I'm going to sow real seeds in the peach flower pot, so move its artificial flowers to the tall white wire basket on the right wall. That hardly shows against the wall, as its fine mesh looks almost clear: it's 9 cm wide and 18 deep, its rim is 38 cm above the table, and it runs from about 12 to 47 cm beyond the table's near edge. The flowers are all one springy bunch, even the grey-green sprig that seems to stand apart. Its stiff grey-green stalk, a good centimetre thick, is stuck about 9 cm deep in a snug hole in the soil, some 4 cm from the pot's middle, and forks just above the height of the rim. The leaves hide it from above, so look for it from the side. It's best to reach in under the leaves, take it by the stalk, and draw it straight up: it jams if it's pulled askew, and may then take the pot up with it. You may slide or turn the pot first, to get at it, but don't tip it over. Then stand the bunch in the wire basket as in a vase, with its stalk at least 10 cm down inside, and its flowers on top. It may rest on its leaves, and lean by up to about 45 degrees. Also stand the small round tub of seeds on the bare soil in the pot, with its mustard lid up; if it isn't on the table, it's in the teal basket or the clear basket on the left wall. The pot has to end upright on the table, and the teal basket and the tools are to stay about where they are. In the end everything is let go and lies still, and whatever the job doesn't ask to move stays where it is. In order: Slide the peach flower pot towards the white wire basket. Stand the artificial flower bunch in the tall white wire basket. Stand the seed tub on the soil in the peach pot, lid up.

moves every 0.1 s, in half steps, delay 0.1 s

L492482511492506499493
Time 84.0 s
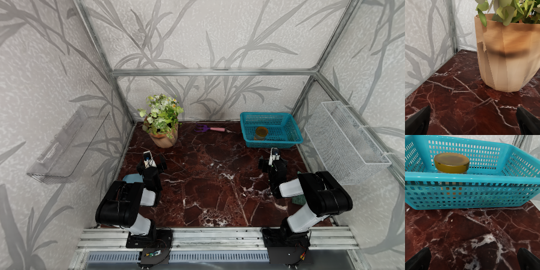C550 R593704382523534591597485481094 L431691374460514591591497540094

L484462522484510497493
L469426541473518493483
L466410555459528491486
L467430561439538490479
L475460561425544485486
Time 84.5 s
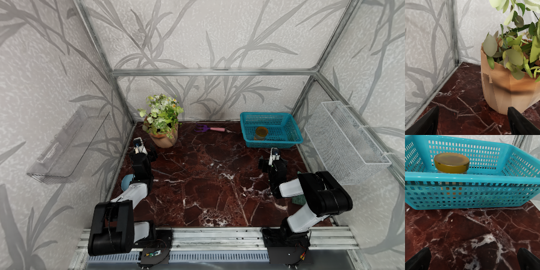C550 R593704382523534591597485481094 L422670383464517592593496537072

L484496570416546480484
L489516579413544475491
L494534580420538472491
L498536573428530471495
L505538543443522476495
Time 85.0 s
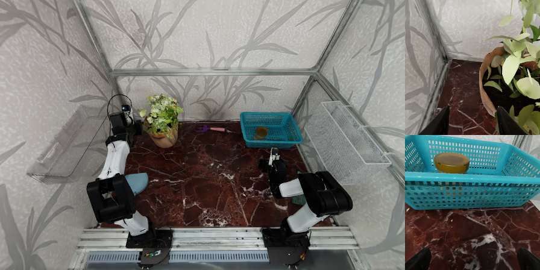C550 R593704382523534591597485481094 L412656406485552584598498519051

L508532522455516480500
L512532490468512484500
L509520481479508490500
L506516479487506494500
L502508488492504497500
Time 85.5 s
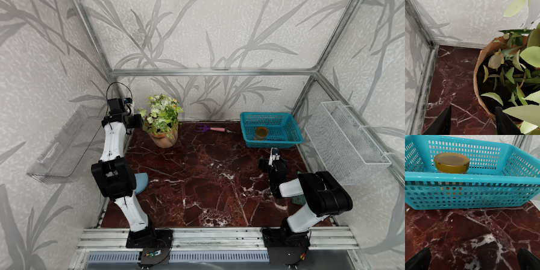C550 R593704382523534591597485481094 L413660412496569572599492513048

L499500494
L498498498
hold
hold
hold
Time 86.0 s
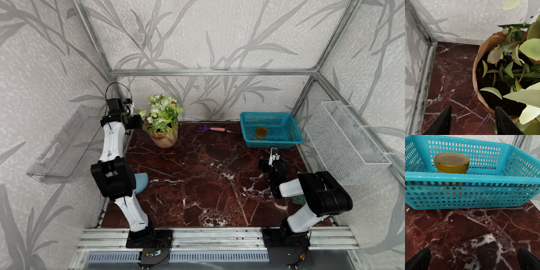C550 R593704382523534591597485481094 L413660411498571571599492511048

hold
hold
hold
hold
L500518522
L503538543
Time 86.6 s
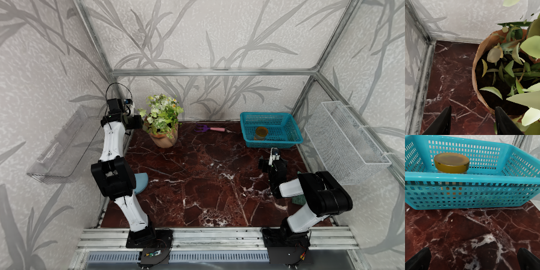C550 R593704382523534591597485481094 L413661411498571570599491511048

L504558562
L507564568
L510548563
L510528559508498501500
L507514552510496504500
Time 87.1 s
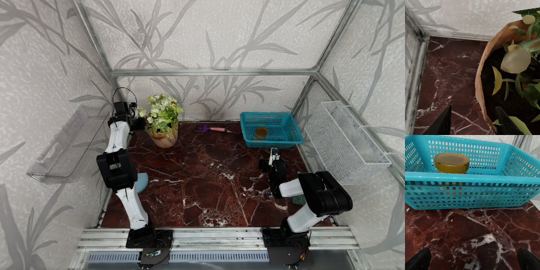C550 R593704382523534591597485481094 L413674419500574568599491510048

L505512543508496503500
L506512534506496503500
L507510530506496501500
L508510526
L506512525
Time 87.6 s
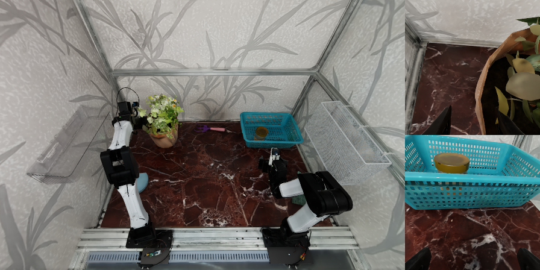C550 R593704382523534591597485481094 L413677425500572570599491510048

L506514525
L506516523
L506518523
L507516517
L506514513
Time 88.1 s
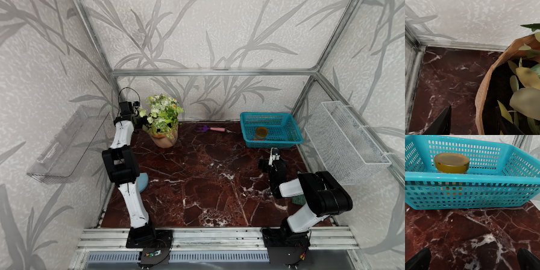C550 R593704382523534591597485481094 L413678428500571571599491510048

L507512509
L505512507
L505512507
L505510507
L503508505
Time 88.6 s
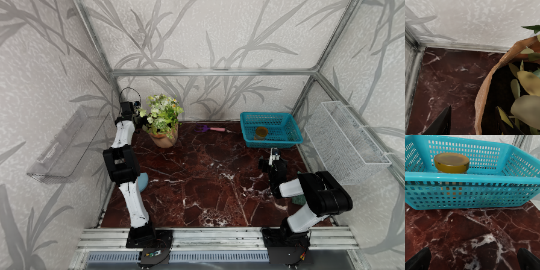C550 R593704382523534591597485481094 L413679430499570571599491511048

L502504500
L500504498
L500504498
L502504498
L502504498
L502504498
L500504498
L500504498
L500504498
L500504498
L500504498498500500460
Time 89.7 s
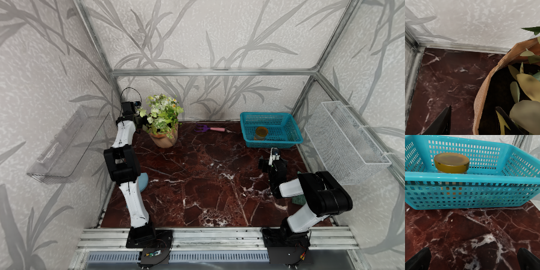C550 R593704382523534591597485481094 L414680430498570571599491511048

L500504498498500500460
L493508495496498501473
L486512489494500501492
L484512489494498501492
L484512489494498501492
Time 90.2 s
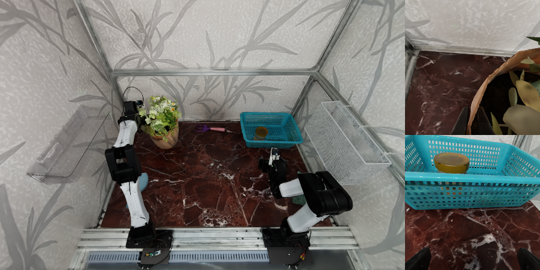C550 R593704382523534591597485481094 L417679431500569572599490510009

L486510489
L486510489
L486510489
L485510491
L487508492
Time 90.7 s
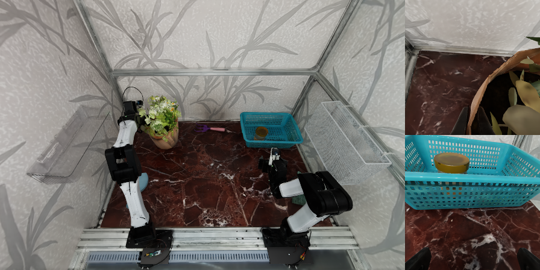C550 R593704382523534591597485481094 L417679431500569572599489509009

L489508494
L489508494
L487508494
L489508494
L489508494
L491508494
L491508494
L491508494
L489508494
L489508494
L491508494
L491508494
L491508494
L501504496497500504492
L513502498497502504492
L528500493497510504492
L544500489497516504492
L572500482497528504492
L600500474497540504492
L625500469497550504492
L646500462495560503492
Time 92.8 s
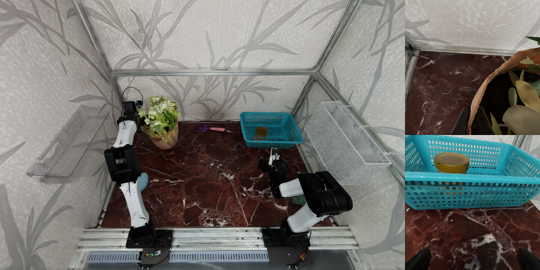C550 R593704382523535591597485481094 L417678431501568573599490507009

L670504456494568501492
L687508451492572499492
L706508444490576496492
L719510440489580494492
L726516435488580490492
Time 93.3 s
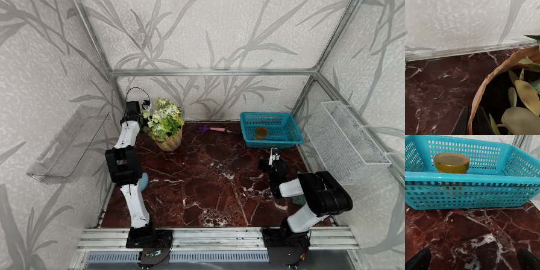C550 R593704382523535591597485481094 L427676428510567573599497489009

L727520429486580489492
L728518423486578489492
L725518419486578489492
L722516414485578491492
L716512413487576492492
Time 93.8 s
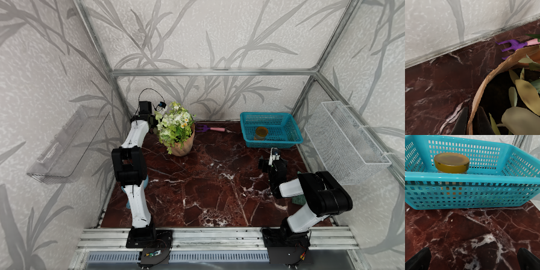C550 R593704382523535591597485481094 L449676424530568567592497462007

L713520406485574491500
L705520405485572491500
L688518408485566491500
L673518412485560493496
L649518422485550491496
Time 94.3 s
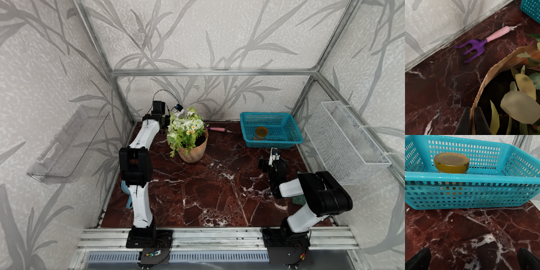C550 R593704382523535591597485481094 L470676417546569556579498438005

L628518430487544492496
L606518439487536492496
L595518445489532494496
L592518447489530494496
L592518447489530494496
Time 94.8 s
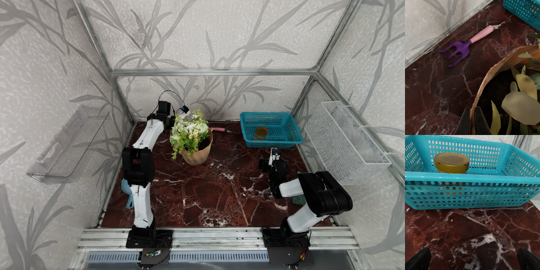C550 R593704382523535591597485481094 L476677415550570551573497432005

L590518446489530494496
L590518446489530494496
L592518447489530494496
L590518446489530494496
L590518446489530494496
L590518446489530494496
L590518446489530494496
L590518446489530494496
L590518446489530494496
L500500500500500500496
hold
L507500497
L513500496
L515500494
L513500496
L513500496500504500540
L513500496500504500540
L513496498500502498530
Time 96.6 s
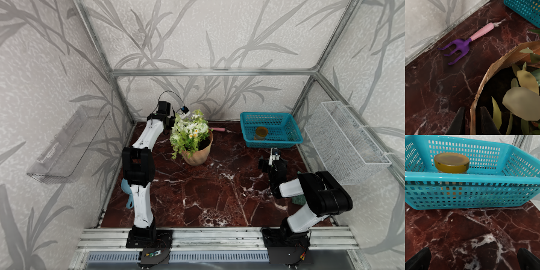C550 R593704382523535591597485481094 L476679413549572549573496432029

L517476507509502493505
L517470509511502494500
L517470509511502494500
L515472509509500493500
L511474506507500495500
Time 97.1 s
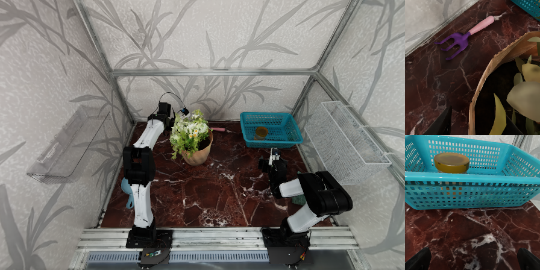C550 R593704382523535591597485481094 L475680413549573548573496432046

L496458489505500495500
L478440474
L456418458
L441402443
L420398436504496499500
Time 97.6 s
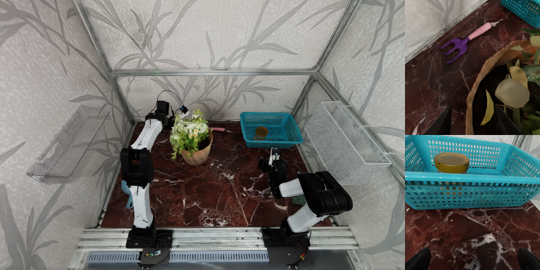C550 R593704382523535591597485481094 L474674411550571550573496432046

L412400432504494501500
L398414434508478499500
L383432435511464498500
L382454443511456496500
L384458464515450496500
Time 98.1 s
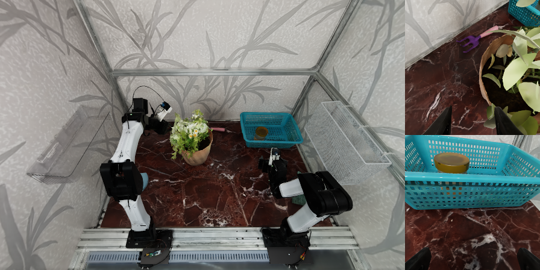C550 R593704382523535591597485481094 L455658399544567560582498442046

L409468485514458498500
L428476494512466500500
L453482502510478502500
L469488505506484501500
L479490503504490503500
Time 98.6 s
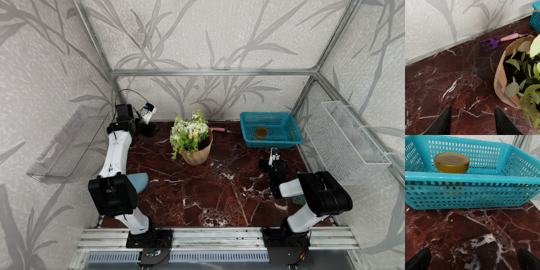C550 R593704382523535591597485481094 L442654396533562571591498459046

L484490501504492503500
L484492499503492505500
L484492499501492504500
L486494498502494502500
L488494498
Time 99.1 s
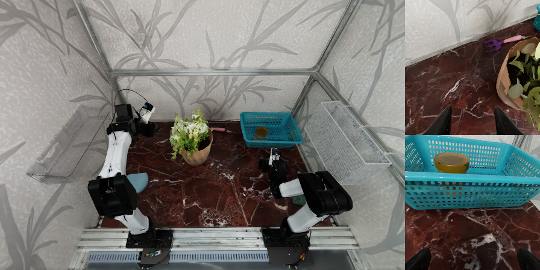C550 R593704382523535591597485481094 L440653396530562573593499462046

L494494499
hold
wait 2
R475492494502492502500
R451482488502482502500
R410466479503468505491
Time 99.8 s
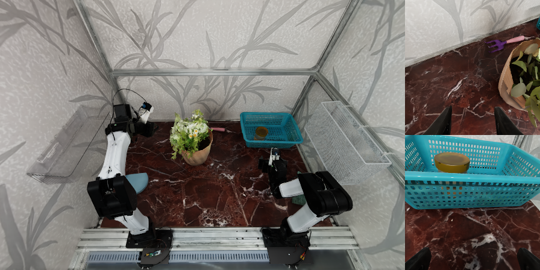C550 R592704381522535591597485482094 L439653396529561574593500464047

R381450472507458509491
R360446466506450511489
R354454461504446511493
R353460459500446510489
R353462457500446510493
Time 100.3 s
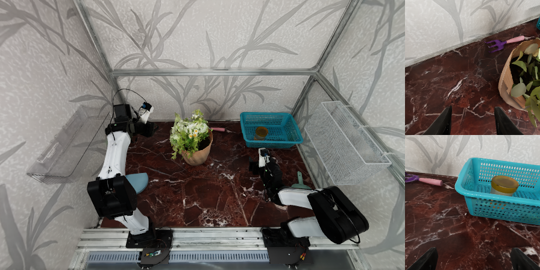C550 R567693375492529595599489511077 L439653396529561574593500464047

R353454461500446510490
R350440464504446513493
R348432466506446513490
R346432464506444515493
R358438466506448513491
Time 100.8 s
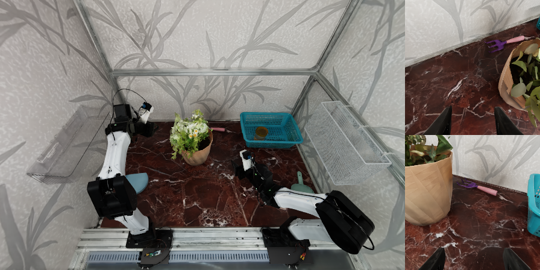C550 R537685365457526586588494546061 L439653396529561574593500464047

R370446468504452511494
R401462473503462509495
R424466479503472507500
R457476489501482504500
R474480496501490504500
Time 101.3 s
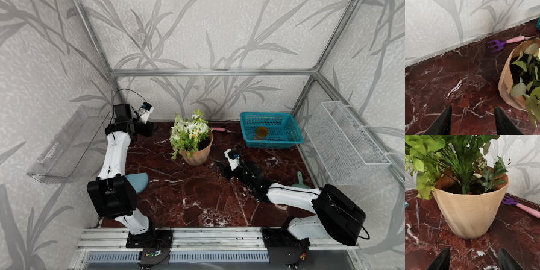C550 R517677359435522573574497567053 L439653396529561574593500464047

R486484498501494504500
R488486500
R490486500
R490486500
R492486501
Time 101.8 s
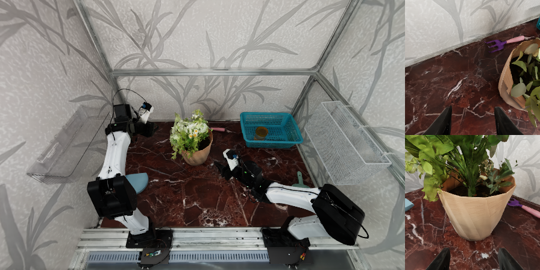C550 R516677359433521571572498569053 L439653396529561574593500464047

R494490501
R496496499
hold
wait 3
R488490510493500493500
R478480521486500485500
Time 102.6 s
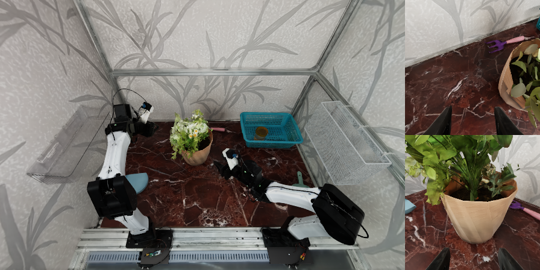C550 R515675359432520570572498570053 L439652396529561574593500464047

R466472533478500476500
R464484534469502468500
R464508534460502461495
R468528531455502454495
R467552537458502458500
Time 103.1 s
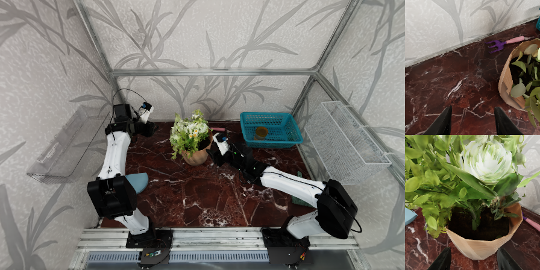C550 R504661368433531568571498571049 L439652396529561574593500464047

R467566539466502464500
R484570524474502473500
R481568525481502481500
R479552527488502488500
R477530530495502493500
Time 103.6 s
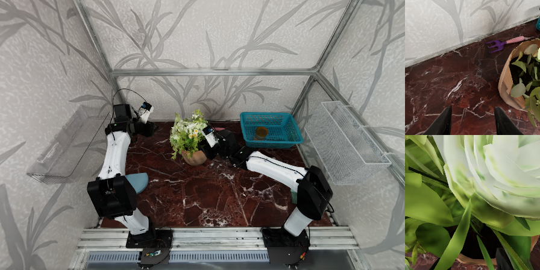C550 R497669375440551561571499571048 L439652396529561574593500464047

R479526529
R483522526
R483518526
R486520522
R489520518
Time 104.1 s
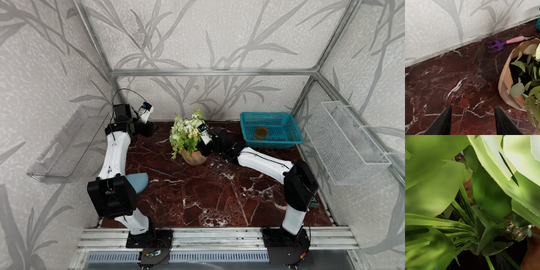C550 R491672381440553561571499571048 L439652396529561574593500464047

R491516517
R493516515
R493516515
R493516515
R493516515
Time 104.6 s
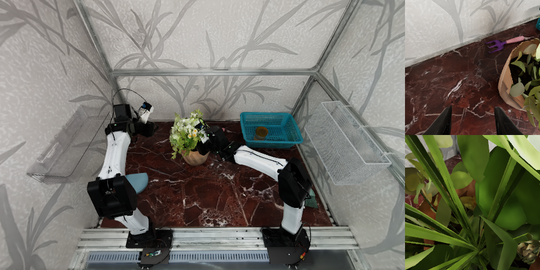C550 R488673384440553561571499571048 L439652396529561574593500464047

R498516510
R503514507
R505514505
R505512505
R506512503
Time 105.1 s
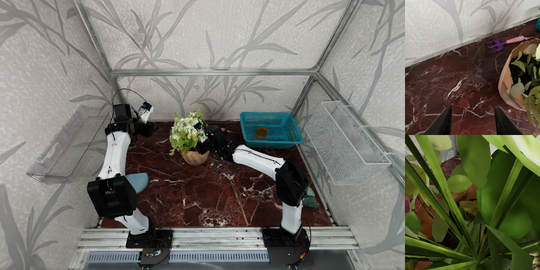C550 R487674385440553561571499571048 L439652396529561574593500464047

R505512505
R504512503
R504512503
R504508503
R506504503
R504502503
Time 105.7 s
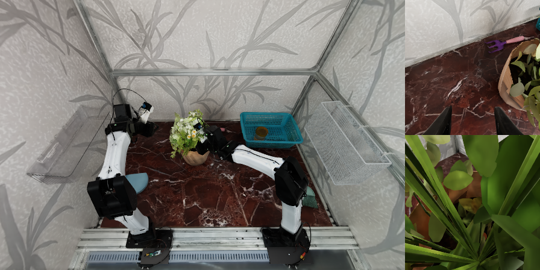C550 R487675385441554560571499571048 L439652396529561574593500464047

hold
hold
hold
hold
hold
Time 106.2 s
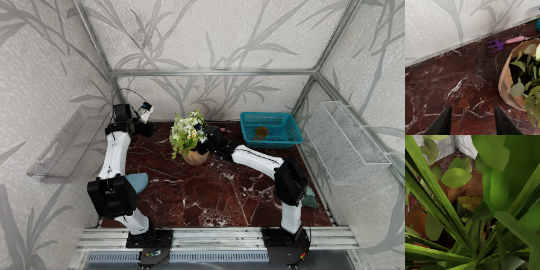C550 R488675385442554560571498570048 L439652396529561574593500464047

hold
R500498500500500500460
R500498500500500500460
R500498500502500502472
R496496499499498504484
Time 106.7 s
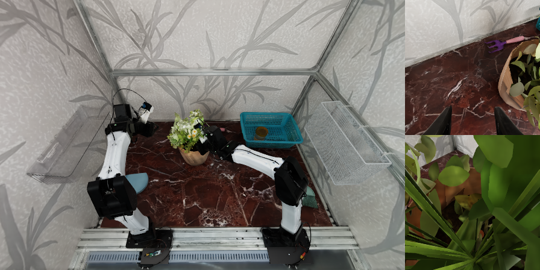C550 R488676385443555561572497570017 L439652396529561574593500464047

R496496497499498504484
R496496497500498502484
R496496497
R496496499
R496496499
R496496499
R496496499
R496496499
R496496499
R496496499
R498496500
R498496500
R498496500
R496496499
R496498499
R496484499510498512490
R498470500519500521490
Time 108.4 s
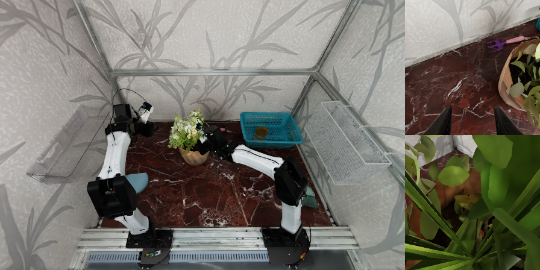C550 R488676385443555561572497570017 L439652396529561574593500464047

R498450500523500522490
R500428500523500520490
R500406502520500516490
R500382502520500516490
R500354502520500516490
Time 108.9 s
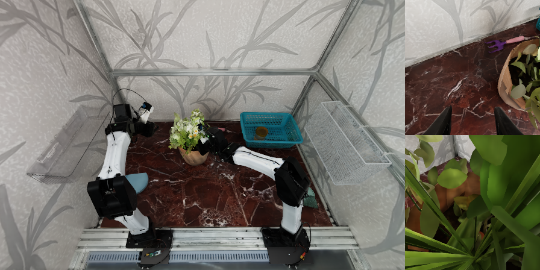C550 R488675385440550562572499570017 L439652396529561574593500464047

R500356502520500516490
R500340500521500518490
R500356498521500520490
R500342498521500520490
R498354498521500520490
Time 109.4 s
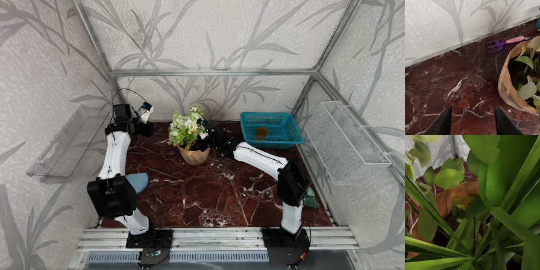C550 R488668386441553561571498570017 L439652396529561574593500464047

R498334498523500522490
R497352495523500522490
R495364495523500522490
R495380495525500522490
R493386495523498522490
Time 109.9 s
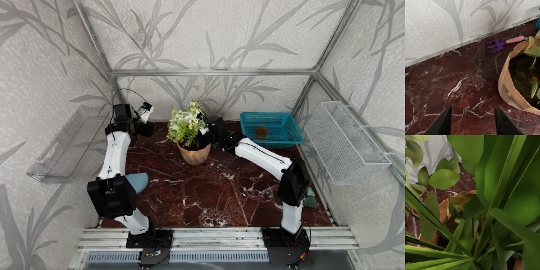C550 R489661386442554562572498569016 L439652396529561574593500464047

R493386495523498522490
R493386495525498522490
R493390495523498522490
R495404493521498522490
R495428495515498517490
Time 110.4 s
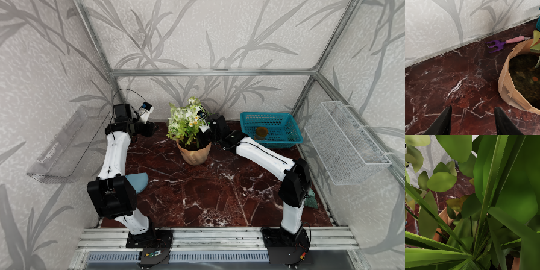C550 R488654386440549564572497570016 L439652396529561574593500464047

R494456497510500512490
R503536507495504493490
R507610519480508476490
R506636523474508471490
R505624517476506474490
